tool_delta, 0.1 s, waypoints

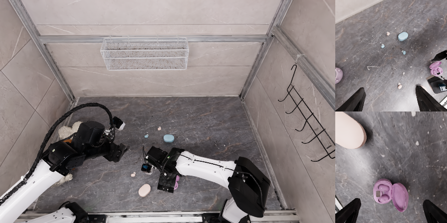R 3 814 293, -6 99 15, 21 -13 97, 91. L -192 636 363, 39 72 57, 82 0 -57, 75. Camera 891, 0 77 64, 100 0 0

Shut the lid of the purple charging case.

R480500497498489500501 L500500500500499499501
